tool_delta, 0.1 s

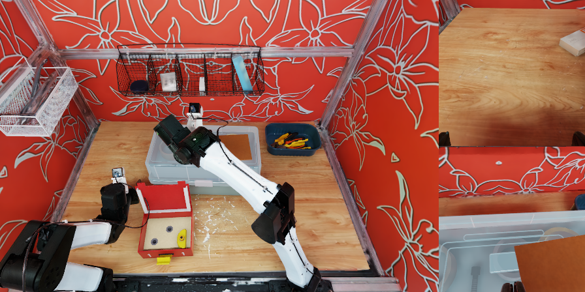R -64 585 542, 16 53 83, 99 -8 -15, 0. L -365 797 484, -20 40 89, 98 8 19, 96. Camera 877, -1 76 64, 100 1 0

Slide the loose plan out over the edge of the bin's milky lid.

R499493500497503501500
